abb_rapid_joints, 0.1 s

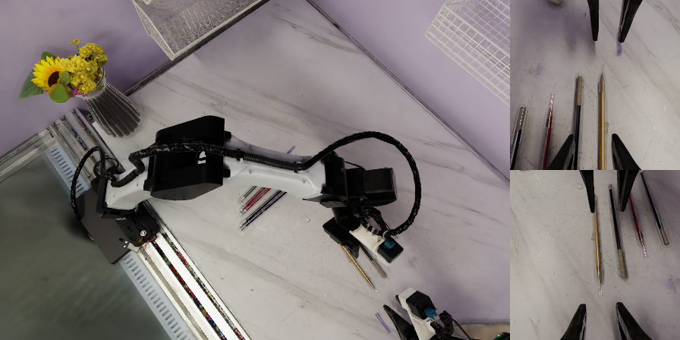R joints -12 107 62 -50 -45 -96, 315 -239 62, 8 72 -69, 99 -12 -2, 28. L joints -40 130 98 -28 35 44, 344 -111 63, -8 -69 -72, -100 8 3, 30. Camera 139 -3 779, 19 23 -96, 77 -64 0
T_ROB_R: MoveAbsJ [-11.7,106.6,62.1,-50.3,-45.3,-95.9], vmax, fine, tool0;
T_ROB_R: g_MoveTo 28.1;
T_ROB_L: MoveAbsJ [-40.4,130.4,97.8,-28.5,35.1,44.4], vmax, fine, tool0;
T_ROB_L: g_MoveTo 29.9;

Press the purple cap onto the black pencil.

T_ROB_R: MoveAbsJ [-17.9,106.1,58.6,-54.4,-43.7,-106.1], vmax, fine, tool0;
T_ROB_R: g_MoveTo 28.4;
T_ROB_L: MoveAbsJ [-38.0,131.7,101.0,-32.0,36.1,48.2], vmax, fine, tool0;
T_ROB_L: g_MoveTo 30.4;
